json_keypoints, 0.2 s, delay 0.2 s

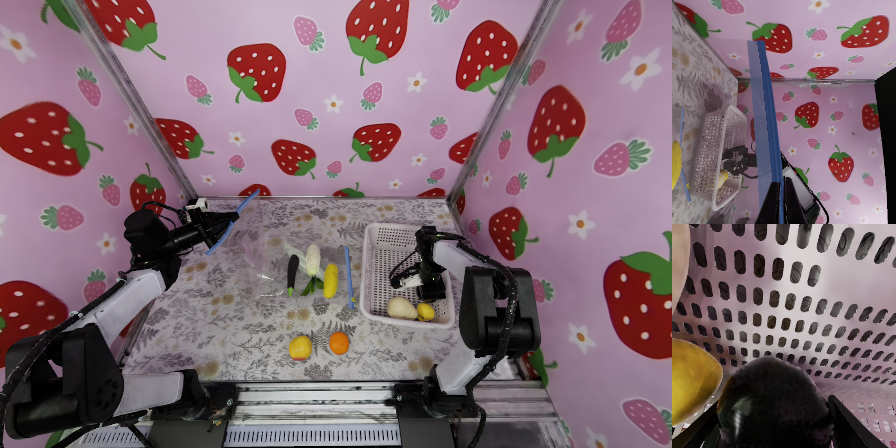R 292 -352 46, -1 -21 -98, 100 2 -2, 75. L 380 213 307, 56 -83 -1, 2 0 100, 3. Camera -51 -55 796, 64 0 -77, -1 -100 0
{"right": {"points": [294.0, -327.3, 163.4, 244.7, -353.2, 46.8, 340.0, -351.0, 45.1]}, "left": {"points": [312.5, 312.5, 308.4, 380.0, 213.2, 318.7, 379.6, 213.2, 296.0]}}

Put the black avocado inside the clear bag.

{"right": {"points": [296.9, -322.9, 194.3, 254.0, -348.6, 78.0, 334.7, -346.7, 75.9]}, "left": {"points": [312.5, 312.5, 308.5, 380.0, 213.2, 317.5, 379.7, 213.1, 297.5]}}
